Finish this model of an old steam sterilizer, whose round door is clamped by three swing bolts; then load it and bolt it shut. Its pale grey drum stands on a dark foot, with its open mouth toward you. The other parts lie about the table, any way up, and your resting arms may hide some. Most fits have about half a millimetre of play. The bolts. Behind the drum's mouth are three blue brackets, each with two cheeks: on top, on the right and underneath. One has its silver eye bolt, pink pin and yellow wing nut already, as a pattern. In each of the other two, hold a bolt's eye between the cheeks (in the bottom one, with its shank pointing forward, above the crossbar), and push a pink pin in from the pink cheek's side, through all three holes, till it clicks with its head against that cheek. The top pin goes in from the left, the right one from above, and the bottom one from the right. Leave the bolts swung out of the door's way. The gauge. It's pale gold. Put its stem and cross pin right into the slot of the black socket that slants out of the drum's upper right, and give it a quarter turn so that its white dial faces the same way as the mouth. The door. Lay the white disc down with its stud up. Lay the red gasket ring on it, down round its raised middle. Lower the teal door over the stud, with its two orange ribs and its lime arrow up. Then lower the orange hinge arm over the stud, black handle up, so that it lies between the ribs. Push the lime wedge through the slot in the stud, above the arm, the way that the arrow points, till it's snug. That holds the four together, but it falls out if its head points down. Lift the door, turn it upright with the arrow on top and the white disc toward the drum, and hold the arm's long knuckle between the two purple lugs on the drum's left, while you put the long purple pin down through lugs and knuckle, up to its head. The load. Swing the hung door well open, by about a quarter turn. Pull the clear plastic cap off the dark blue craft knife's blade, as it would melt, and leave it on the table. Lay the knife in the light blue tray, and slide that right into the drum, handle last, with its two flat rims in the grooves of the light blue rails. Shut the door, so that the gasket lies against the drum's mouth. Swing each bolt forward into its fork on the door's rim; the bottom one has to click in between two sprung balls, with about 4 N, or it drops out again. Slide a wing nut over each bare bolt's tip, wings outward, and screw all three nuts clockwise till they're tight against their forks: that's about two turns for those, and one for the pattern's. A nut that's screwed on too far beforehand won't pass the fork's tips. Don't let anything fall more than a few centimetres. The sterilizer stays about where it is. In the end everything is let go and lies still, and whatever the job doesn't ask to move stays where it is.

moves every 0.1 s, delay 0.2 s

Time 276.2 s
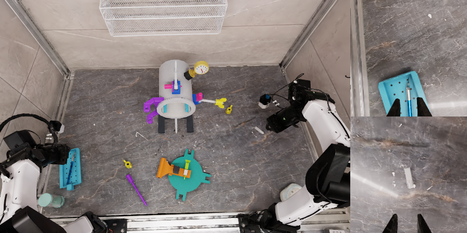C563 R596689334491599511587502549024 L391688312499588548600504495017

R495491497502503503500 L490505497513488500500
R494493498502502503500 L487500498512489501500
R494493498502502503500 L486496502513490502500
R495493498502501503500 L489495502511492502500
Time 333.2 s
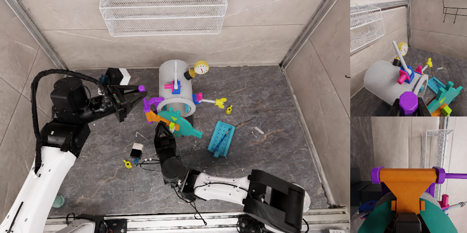C563 R485659324477500597500400500022 L475620333582521553553503415017

L500511504496499501490
L500511503496500501490
L500511503496500501490
L500511503496500501490
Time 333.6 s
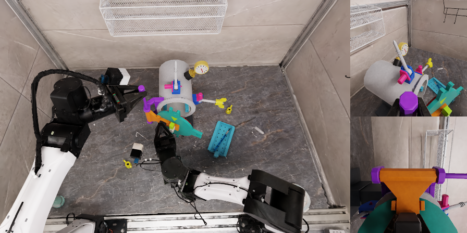C563 R485659324477500597500400500022 L475620333582521553554503416017

L500510503496500501490
L500510503497500501490
L500508502
L500503500
L499490497
L499491497
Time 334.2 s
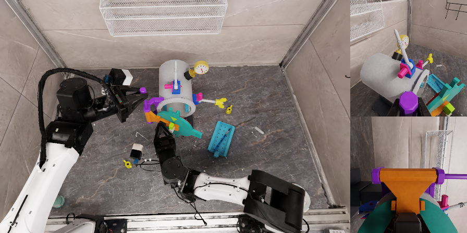C563 R485659324476500597500400500022 L475625334582524552554498416017

L499491497
L499491497
L499491497
L499491497
L499491498
L499492498
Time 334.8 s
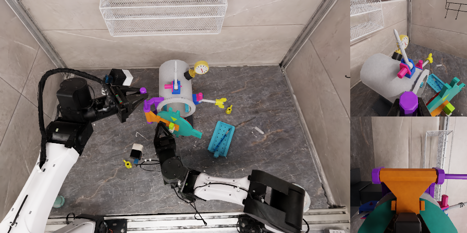C563 R485659324476500597500400500022 L475625334582524552553499415017

L499492498
L500496499
L501500501
L501504501
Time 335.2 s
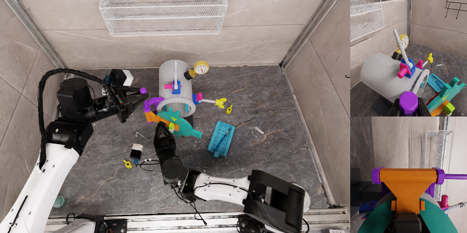C563 R485659324476500597500400500022 L475625334582524552554499416017

L501508500503500499490
L501512500503500499490
L501517501
L499521503
L499526505
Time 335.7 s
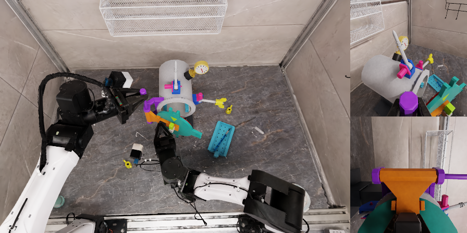C563 R485659324476500597500400500022 L475625333582522553554502416017

L499530505
L500535505498500500490
L500540505497501501490
L500545505495501502490
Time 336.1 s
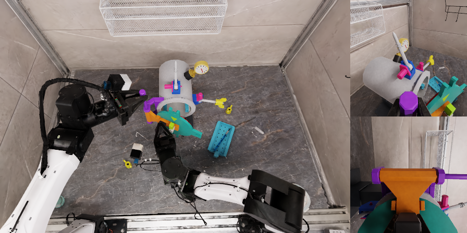C563 R485659324476500597500400500022 L475625333582519554555503416016

L500548505494501504490
L500551504493501504490
L500553504492501505490
L500554504491501506490
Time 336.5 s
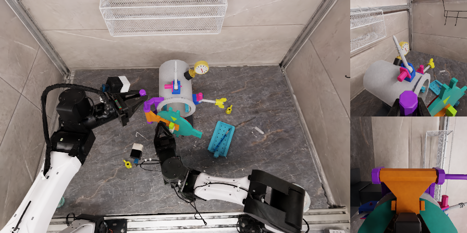C563 R485659324476500597499400500022 L475625333583514555555505416016

L500556505490501507490
L500558505490501507490
L500559505490501507490
L500561505490501507490
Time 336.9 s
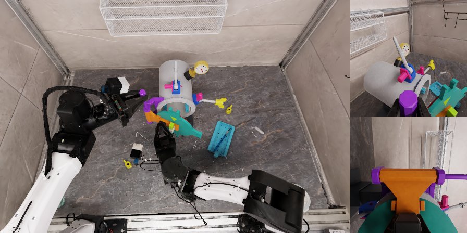C563 R485659324476500597499400500022 L475625333583512555555505417016

L500563505490501507490
L500565505489501508490
L500567504489501508490
L500570504488501509490
